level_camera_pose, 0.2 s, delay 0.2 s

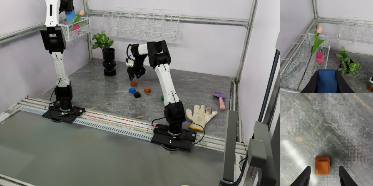R -40 685 1406, -22 91 34, 83 -1 56, 52. L -415 257 1476, 16 43 89, 98 -1 -17, 31. Camera 735, 0 49 87, 100 0 0
R490671601478591534583499556052 L396564619516543589598499483031

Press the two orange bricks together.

R490678600479593531583499556052 L387563633527532591596500472014
